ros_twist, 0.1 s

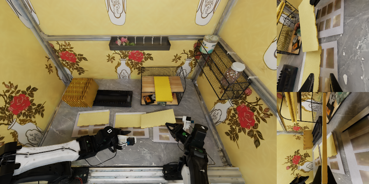R 224 -249 121, 74 59 -32, -16 -31 -94, 4. L 174 -21 121, 43 -71 -56, -82 -5 -57, 26. Camera -76 -70 799, 64 -1 -77, -3 -100 -1

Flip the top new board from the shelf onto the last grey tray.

right_twist: {linear: {x: -0.034, y: -0.060, z: -0.041}, angular: {x: 0.24, y: 0.19, z: -0.16}}
right_gripper: {position: 0.000}
left_twist: {linear: {x: -0.011, y: -0.089, z: -0.044}, angular: {x: -0.03, y: 0.34, z: 0.06}}
left_gripper: {position: 0.031}
